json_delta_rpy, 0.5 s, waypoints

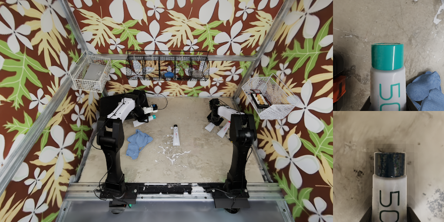R 461 -325 14, 24 -24 -94, -70 -71 0, 36. L 417 183 115, 10 -32 -94, -94 -35 2, 35. Camera -126 51 886, 63 -1 -78, 0 -100 1

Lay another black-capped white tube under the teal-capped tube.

{"right": {"position": {"x": -29.8, "y": 70.1, "z": 70.0}, "rotation": {"roll": -0.1, "pitch": 0.4, "yaw": 11.0}, "grip": 0.30}, "left": {"position": {"x": -0.2, "y": -0.3, "z": -0.1}, "rotation": {"roll": 0.1, "pitch": -0.1, "yaw": -0.6}, "grip": 0.33}}
